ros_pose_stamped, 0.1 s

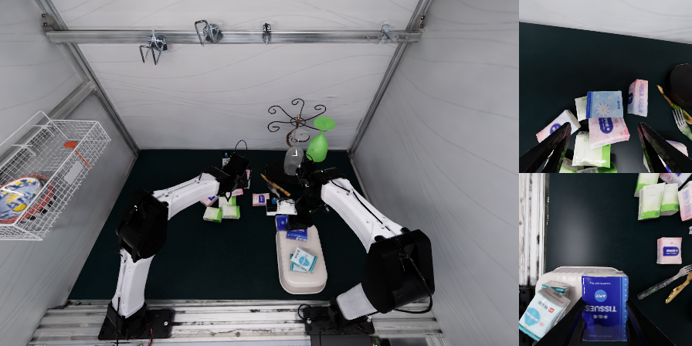R 263 -162 150, -5 42 -91, 100 3 -4, 43. L 486 52 103, 67 10 -74, 15 -99 0, 88. Camera -55 -60 793, 64 -1 -77, -2 -100 0
right_pose: {position: {x: 0.2631, y: -0.1615, z: 0.1500}, orientation: {x: -0.684, y: -0.696, z: -0.138, w: 0.168}}
right_gripper: {position: 0.0426}
left_pose: {position: {x: 0.4857, y: 0.0522, z: 0.1030}, orientation: {x: -0.929, y: -0.071, z: -0.362, w: 0.029}}
left_gripper: {position: 0.0879}

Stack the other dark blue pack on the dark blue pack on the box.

right_pose: {position: {x: 0.2648, y: -0.1969, z: 0.1468}, orientation: {x: -0.719, y: -0.663, z: -0.156, w: 0.137}}
right_gripper: {position: 0.0374}
left_pose: {position: {x: 0.4856, y: 0.0524, z: 0.1028}, orientation: {x: -0.929, y: -0.071, z: -0.362, w: 0.029}}
left_gripper: {position: 0.0886}
